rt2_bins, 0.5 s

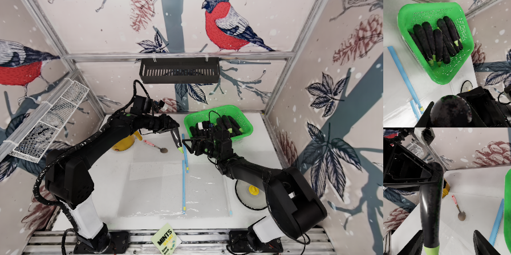R 370 -42 199, 56 80 -22, 59 -57 -57, 59. L 430 25 230, 30 -76 -58, -24 -65 72, 36. Camera -52 -58 795, 64 0 -77, -1 -100 -1

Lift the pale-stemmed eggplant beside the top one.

0 145 93 124 104 140 115 89 141 177 141 153 113 142 163
